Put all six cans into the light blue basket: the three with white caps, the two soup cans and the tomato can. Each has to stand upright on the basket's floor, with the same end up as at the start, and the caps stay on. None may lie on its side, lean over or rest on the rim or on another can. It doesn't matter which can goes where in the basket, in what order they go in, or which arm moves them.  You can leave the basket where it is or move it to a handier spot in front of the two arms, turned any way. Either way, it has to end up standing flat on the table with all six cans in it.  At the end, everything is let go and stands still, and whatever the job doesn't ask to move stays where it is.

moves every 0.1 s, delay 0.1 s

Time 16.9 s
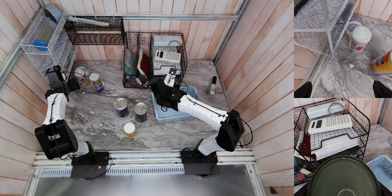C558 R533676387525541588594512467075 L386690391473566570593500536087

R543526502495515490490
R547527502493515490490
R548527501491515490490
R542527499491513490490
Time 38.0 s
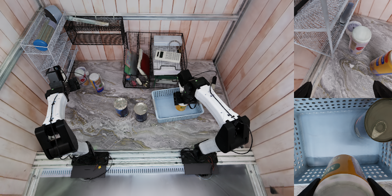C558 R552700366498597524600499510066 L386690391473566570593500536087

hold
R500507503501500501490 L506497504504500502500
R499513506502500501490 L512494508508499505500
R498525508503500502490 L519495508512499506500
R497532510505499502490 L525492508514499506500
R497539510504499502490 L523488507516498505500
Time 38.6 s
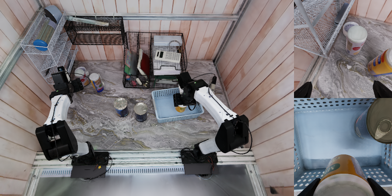C558 R553706366499597524600499509066 L390692392472563573594502535087

R496539509504499502490 L521486508517498505500
R495525511505499502490 L513486506514497504500
R495524509503498502490 L513488505513497503500
R496525507501498501490 L515487506514497503500
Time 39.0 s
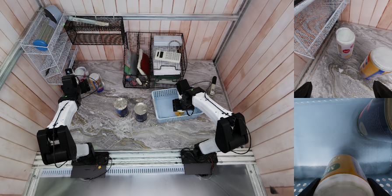C558 R553718366498597525600499508066 L398693394470553579594502534087

R498527502499498500490 L521490505515498503500
R499525498497499499490 L522491505516499504500
R499515500 L521490506517498504500
R498508502 L520487506518497504500
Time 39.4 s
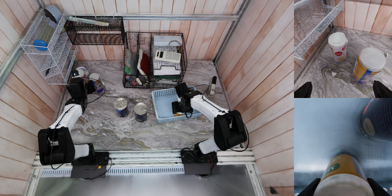C558 R553725365499597525600499509066 L405694395470545584594502533087

R498505502 L521487507519497503500
R498505501 L520490507518497503500
R499505500498499500514 L519496506517498502500
R499505499498499500510 L519499505516498502500
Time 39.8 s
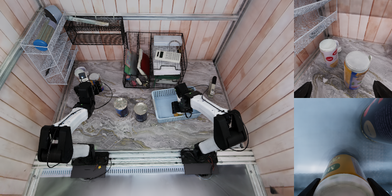C558 R553725366498597526600499508066 L414694397469532590595502532087

R499504499498499500508 L517501504515499502500
R499504498 L515502504514499502500
R501496491496499499500 L511503503513499502500
R503488486494499499500 L509504502512499502500
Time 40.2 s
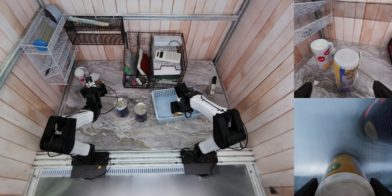C558 R553726366499597525600499509076 L420698398470522593595501531087

R504473484495499499500 L506510500508500502500
R504460484497499500500 L504516498504500502500
R506454488 L502510498502500502500
R508457490499499501500 L502502498
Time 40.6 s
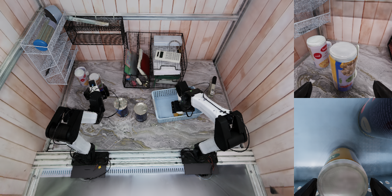C558 R554720364499597523600498509076 L421705398469519593595501531087

R514463493500501500500 L502496499503500501500
R519467495500503500500 L502497499
R523469499502504501500 L502499498
R525469503504505501500 L502501498
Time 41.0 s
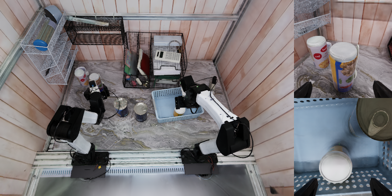C558 R558709365500597525600498506076 L421704398469516594595501531087

R525473504505505501500 L501502498
R524476504505505501500 L500502499
R524478506505505501511
R524479508506505501511
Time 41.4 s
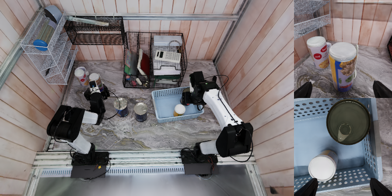C558 R567703368502595530600498498078 L422704398469516594595501531087

R524480509506505501506
R525481511507504501500
R525481513508505501500
R526481516509505501500
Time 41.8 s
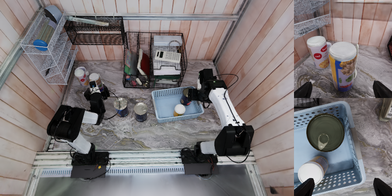C558 R577699371505594533599498489086 L422704398469516594595502531087

R527482519509505500500
R529483522510505500500
R531485524510505499500
R532486525510506499500
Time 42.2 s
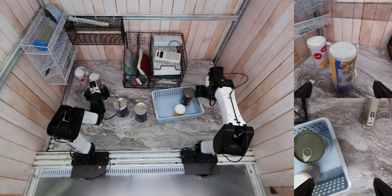C558 R587696375509592539598498480086 L422704398469516594595502531087

R534485527510506499500
R536484529511507499500
R527486523510505499500
R525487522510505498500
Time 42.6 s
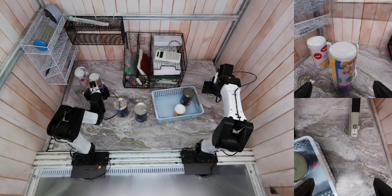C558 R599695381515589543596498471086 L422704398469516594595502531087

R523487521509504498500
R525487521509505498500
R522487520508504499500
R518488517507503499500
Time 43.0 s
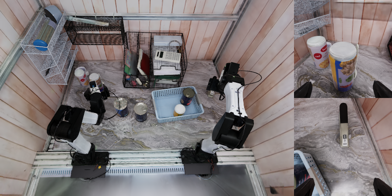C558 R607694385519587546594498465086 L422704398469516594595502531087

R515488515506502499500
R513489513506502499500
R511490511505501499500
R510490510505501500500
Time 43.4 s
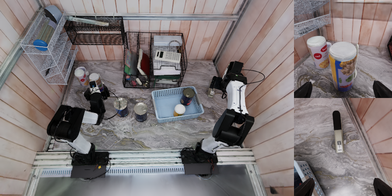C558 R611694388521586547592498462086 L422704398469516594595502531087

R509490511505501500500
R509490511505501500500
R508491510504501500500
R506490509504500500500
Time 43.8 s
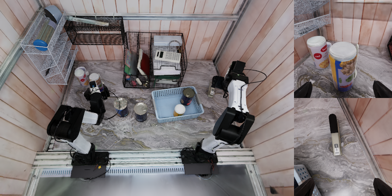C558 R615694389523585547591498459086 L422704398469516594595502531087

R503490508504500499500
R501491507504499500500
R501491507504499500500
R500491506504499500500
R500491506504499500500
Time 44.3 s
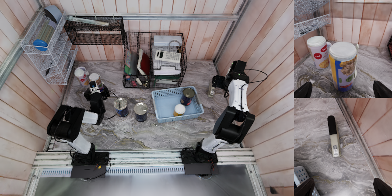C558 R616693389523585548591499459086 L422704398469516594595502531087

R501492506503500499500
R501494504
R500497502
hold
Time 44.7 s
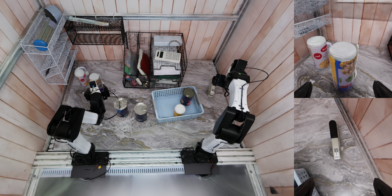C558 R616691391523583550591499459086 L422704398469516594595502531087

hold
hold
L499502508
L498503516500501500500
L495503525
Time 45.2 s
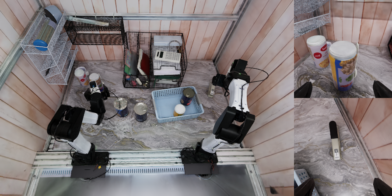C558 R616691391523583550591499459086 L422706398469518593595503531087

L492496533503501499500
L490493535505501499500
L491493533505501499500
L495492525504502500500
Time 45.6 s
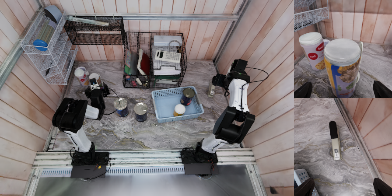C558 R616691391523583550591499459086 L419710406469520593595503531087

L496491522504501500500
L496490520504501500500
L494492520504500500500
L494494518503500501500
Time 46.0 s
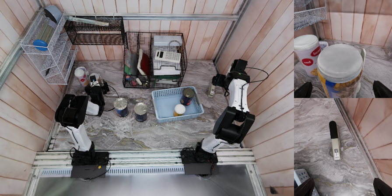C558 R616691391523583550591499459086 L418711412470519593595502531087

L495493515503500501500
L495492514504500501500
L495491514504500500500
L494491514504500500500
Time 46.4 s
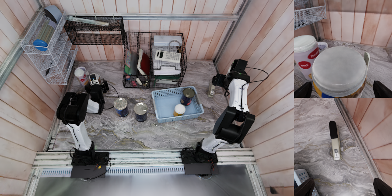C558 R616691391523583550591499459086 L417712415469520593595502531087

L495490513504500500500
L496490510504500500500
L497491508503500500500
L498491507503500501500
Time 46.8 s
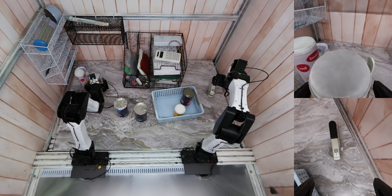C558 R616691391523583550591499459086 L416712417469519593595502531087

L498490507503500501500
L497491507503500501500
L497491506503500500500
L498492505
L499495503
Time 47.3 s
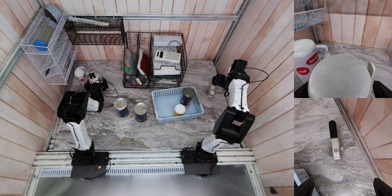C558 R616691391523583550591499459086 L416711418469518593595502531087

L500497502
L500498501
hold
hold
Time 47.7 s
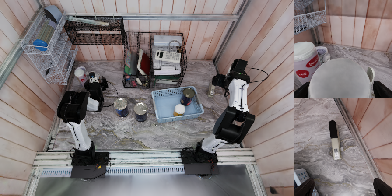C558 R616691391523583550591499459086 L416710419469517594595501531087

hold
L500500500500500500464
L500500500500500500464
L500500500500500500480
